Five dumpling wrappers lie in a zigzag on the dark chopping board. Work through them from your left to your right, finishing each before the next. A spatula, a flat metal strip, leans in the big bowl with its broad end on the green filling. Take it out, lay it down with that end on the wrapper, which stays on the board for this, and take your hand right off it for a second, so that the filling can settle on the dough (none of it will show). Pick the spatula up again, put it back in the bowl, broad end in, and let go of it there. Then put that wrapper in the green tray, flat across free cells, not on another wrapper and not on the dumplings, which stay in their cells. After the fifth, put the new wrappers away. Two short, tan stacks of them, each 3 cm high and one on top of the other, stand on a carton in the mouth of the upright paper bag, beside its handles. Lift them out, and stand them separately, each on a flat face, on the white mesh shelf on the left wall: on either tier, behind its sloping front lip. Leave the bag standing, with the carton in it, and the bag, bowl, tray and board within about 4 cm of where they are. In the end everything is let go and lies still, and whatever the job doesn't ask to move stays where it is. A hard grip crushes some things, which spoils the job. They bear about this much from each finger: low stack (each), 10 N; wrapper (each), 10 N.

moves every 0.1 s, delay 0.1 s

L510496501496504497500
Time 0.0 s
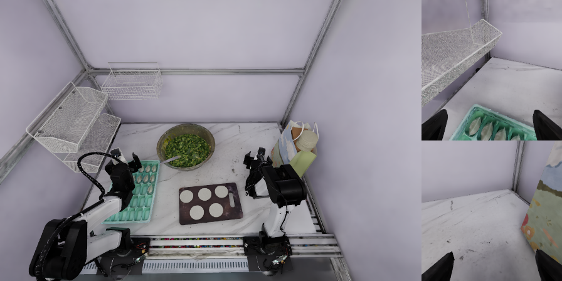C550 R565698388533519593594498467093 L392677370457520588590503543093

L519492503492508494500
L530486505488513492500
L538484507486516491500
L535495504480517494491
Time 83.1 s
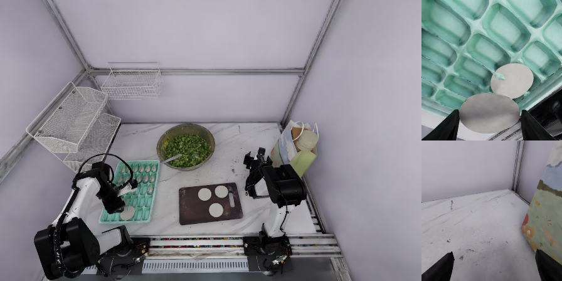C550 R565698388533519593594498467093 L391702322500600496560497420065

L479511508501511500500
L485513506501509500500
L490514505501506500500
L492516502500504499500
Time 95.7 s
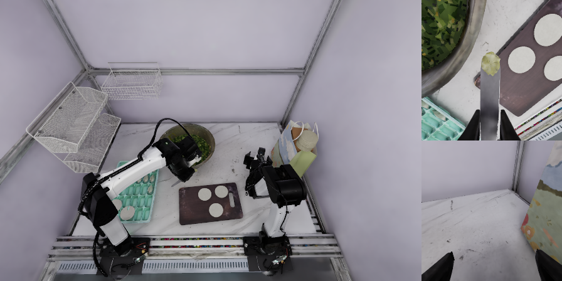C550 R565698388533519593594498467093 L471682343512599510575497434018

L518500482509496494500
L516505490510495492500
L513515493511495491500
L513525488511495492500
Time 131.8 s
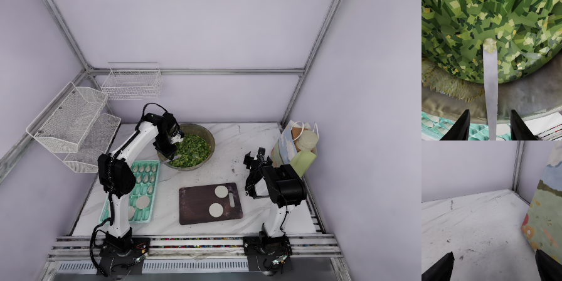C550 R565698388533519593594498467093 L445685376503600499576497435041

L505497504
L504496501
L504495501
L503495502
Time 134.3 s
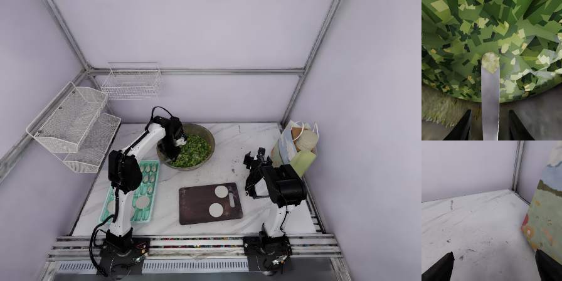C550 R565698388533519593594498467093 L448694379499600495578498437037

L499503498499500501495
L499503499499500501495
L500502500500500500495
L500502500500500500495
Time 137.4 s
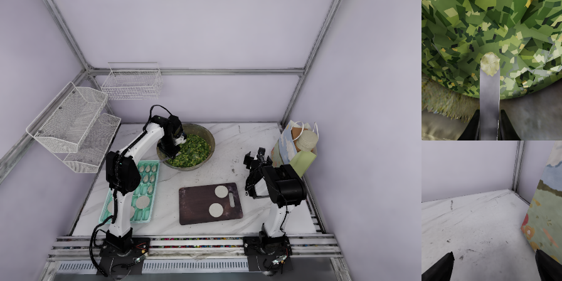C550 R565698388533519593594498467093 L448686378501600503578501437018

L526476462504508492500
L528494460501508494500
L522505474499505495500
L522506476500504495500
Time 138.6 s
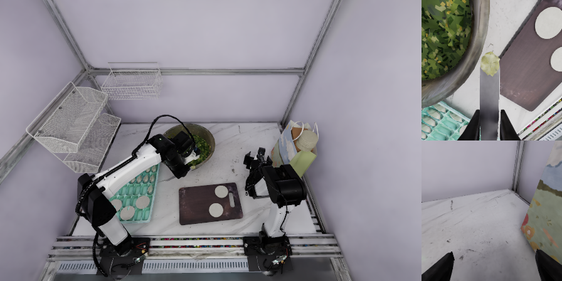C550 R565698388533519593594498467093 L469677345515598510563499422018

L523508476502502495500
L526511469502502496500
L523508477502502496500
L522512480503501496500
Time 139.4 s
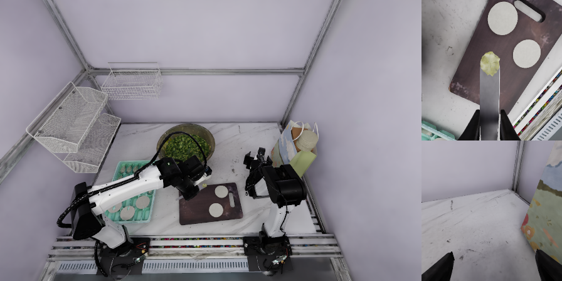C550 R565698388533519593594498467093 L481684326522597511554498416018

L521524488505501493500
L522532483505502494500
L520524487504502494500
L520525492504501493500
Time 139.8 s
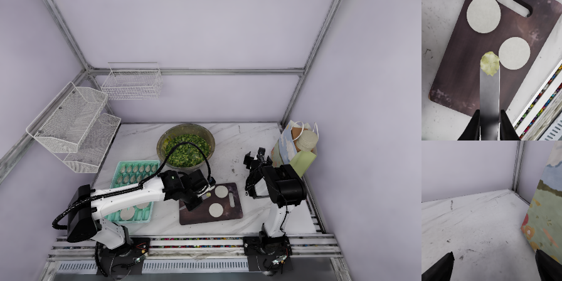C550 R565698388533519593594498467093 L485692319525596513551498414018

L518526496505500493500
L517529495504500494500
L515521496504501495500
L515517499504500495500
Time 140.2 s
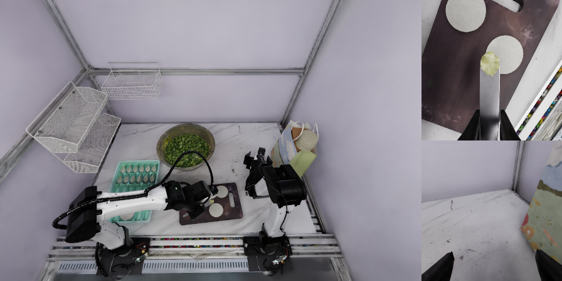C550 R565698388533519593594498467093 L488699315530594514549498413018

L512518500503500496500
L510521498502500497500
L508522499
L508520499502500498500
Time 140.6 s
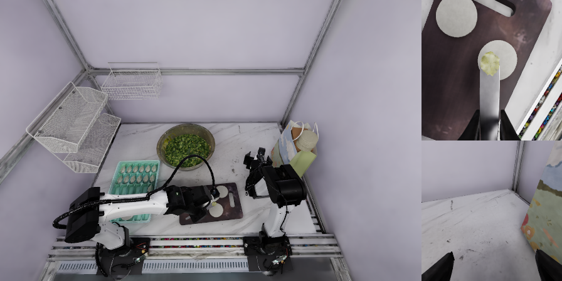C550 R565698388533519593594498467093 L491701314534593516549497413018

L507520500
L506520499
L506520500502500500500
L505519500
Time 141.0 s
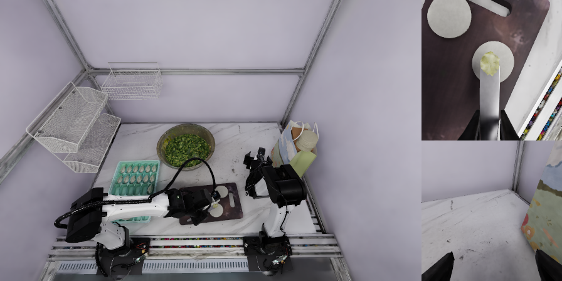C550 R565698388533519593594498467093 L492704313535592516548497412018

L503517501
L502514502
L501513502
L501513502
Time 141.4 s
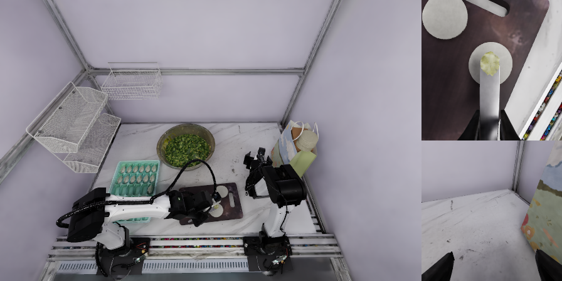C550 R565698388533519593594498467093 L493705313536592517548497412018

L500513502
L500511501
L500506501
L501501501
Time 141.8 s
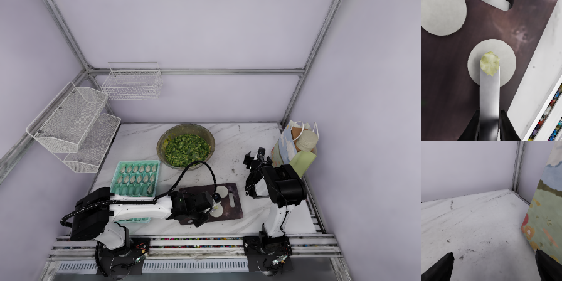C550 R565698388533519593594498467093 L493708313534592517548499412018

hold
hold
hold
hold
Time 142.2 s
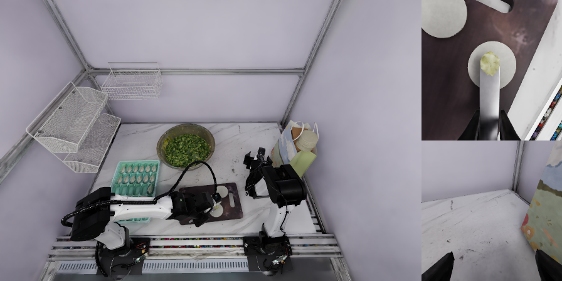C550 R565698388533519593594498467093 L493708313535592518548499412018

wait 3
L500505499
L500509499
L501511499
L502510500
L504505500
L504504501
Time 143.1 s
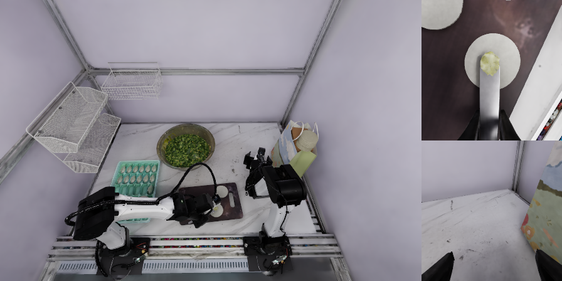C550 R565698388533519593594498467093 L492712313533593517548499412018

L504506501
L503506501
L503504500
L503501501
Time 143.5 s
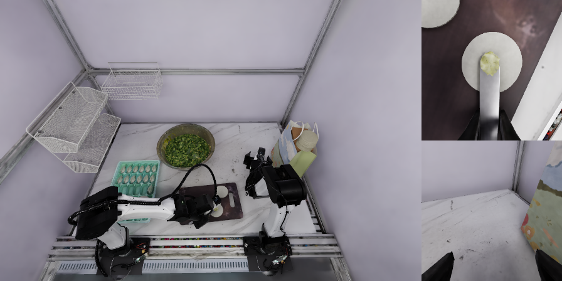C550 R565698388533519593594498467093 L493713313534592517548499412018

L502501500
hold
L501501500500500499515
L501500500500500499515
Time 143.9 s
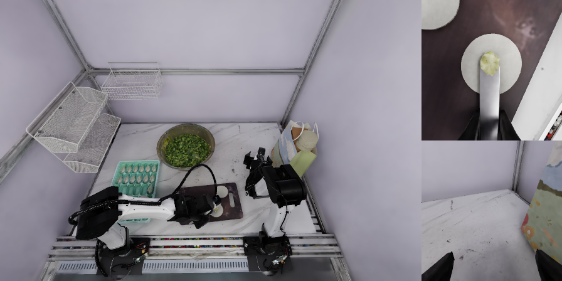C550 R565698388533519593594498467093 L493713313535592518548499412023

L500501500500500500510
hold
hold
hold
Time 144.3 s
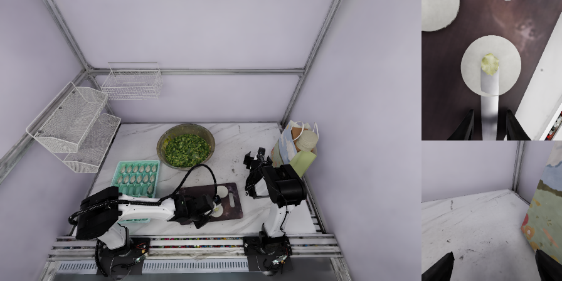C550 R565698388533519593594498467093 L493713313535592518548499412032

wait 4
L500491500500500500500
L500481500500500499500
L500472500501500498500
L501463500501501497500
L504460501502500495500
L505463501502500495500
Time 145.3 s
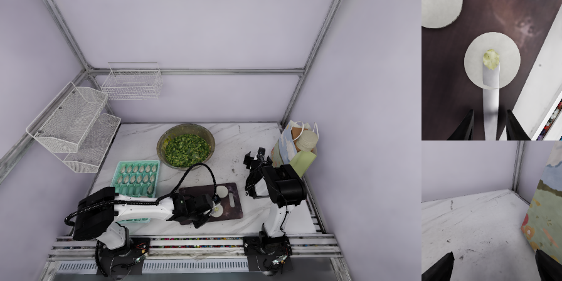C550 R565698388533519593594498467093 L492709313535592518548499412032

L503474501501501496500
L502481501
L503484501501500497500
L504483502501500496500
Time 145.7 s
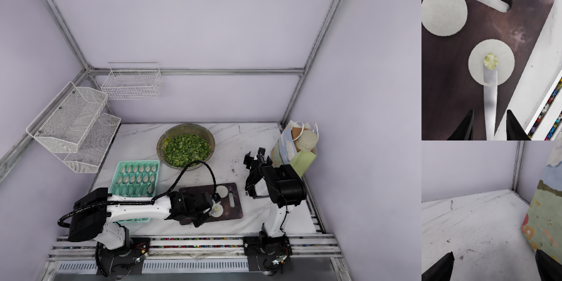C550 R565698388533519593594498467093 L492706313534592518548499412032

L505483502502500496500
L505482502502500496500
L506484502501500496500
L504489502501500497500
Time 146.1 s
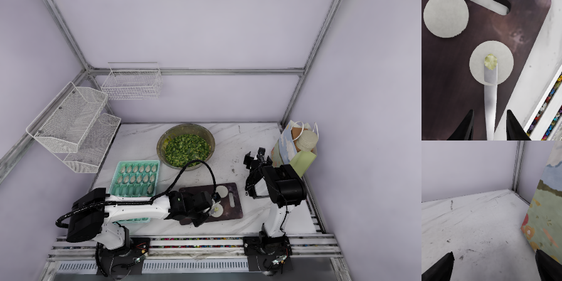C550 R565698388533519593594498467093 L493703313537591519548498412032

L501496501
hold
hold
hold
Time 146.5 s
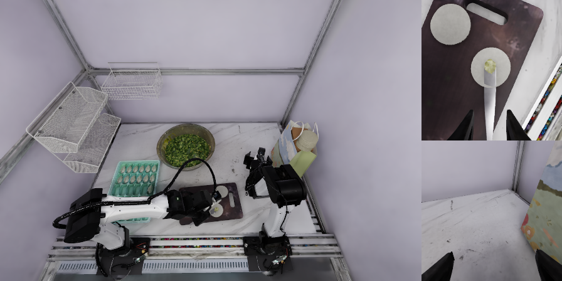C550 R565698388533519593594498467093 L494702313538591519548498412032

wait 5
L501511501
L502522502
L503532503
L503541503
L503537503
L504528503
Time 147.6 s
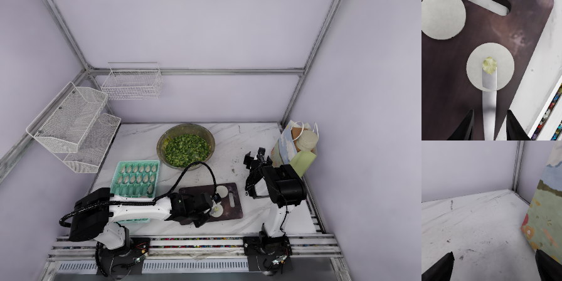C550 R565698388533519593594498467093 L493711313537591518548498412032

L505516503
L504511503
L501510502
L499511502
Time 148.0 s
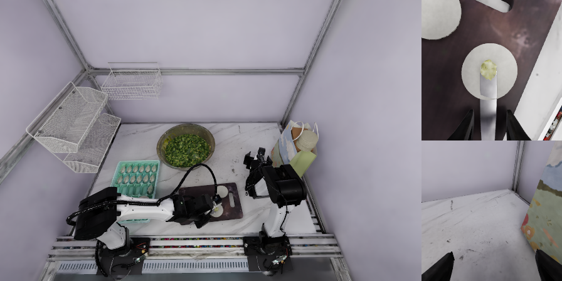C550 R565698388533519593594498467093 L495712314540590519548498412032

L497512501
L497513501
L497511500499501502495
L498507500500501501495
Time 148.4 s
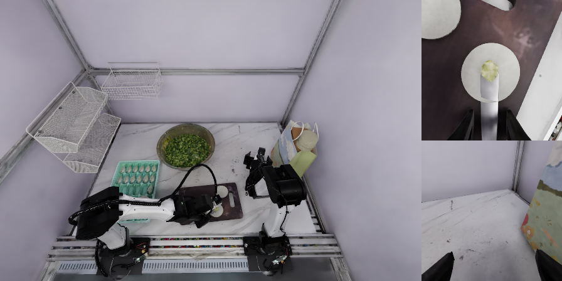C550 R565698388533519593594498467093 L495713314539590520548498412031

L497507499499501502495
L497507497499501502495
L496506497498501502495
L496506496498501502495
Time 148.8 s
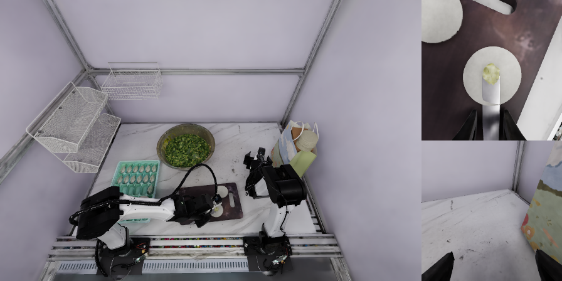C550 R565698388533519593594498467093 L496713315540589520548499412024

L496507496498501503495
L495506496498500503495
L495506497498500503495
L495506496498500503495
